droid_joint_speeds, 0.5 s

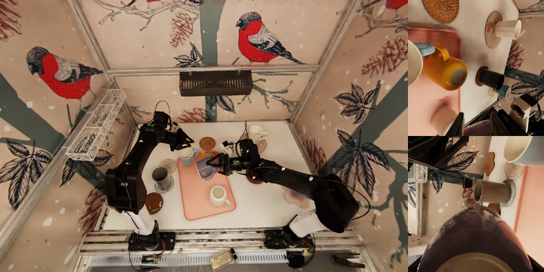R joints 36 86 49 12 -47 59, 261 32 206, 7 96 -28, 17 -29 -94, 84. L joints -7 98 89 -54 47 -35, 380 130 227, 20 -75 -63, 18 -60 78, 26. Camera -124 59 873, 65 0 -76, -2 -100 -2

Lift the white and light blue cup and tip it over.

[0.46, 0.16, 0.62, -1.11, 0.80, -1.07, 0.54, -0.21, 0.31, 0.43, -0.15, -1.13, 0.38, 0.70]
